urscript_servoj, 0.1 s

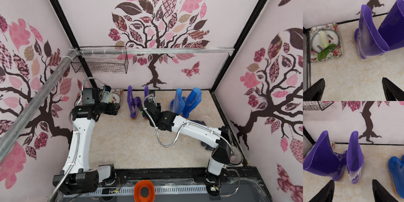R joints 60 103 96 -28 45 32, 342 62 291, 90 15 -41, 13 -99 -8, 61. L joints 3 72 83 -58 13 14, 329 291 303, 69 -18 -70, -26 -96 -1, 95. Camera -123 60 882, 64 -1 -77, -2 -100 0
servoj([1.0530, 1.8016, 1.6817, -0.4948, 0.7859, 0.5557]) # right
rq_move(90) # right
servoj([0.0535, 1.2598, 1.4495, -1.0083, 0.2315, 0.2530]) # left
rq_move(1) # left

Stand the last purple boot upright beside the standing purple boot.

servoj([1.0452, 1.7688, 1.6535, -0.5295, 0.8131, 0.5905]) # right
rq_move(89) # right
servoj([-0.0911, 1.3002, 1.4783, -0.9717, 0.0641, 0.0943]) # left
rq_move(69) # left
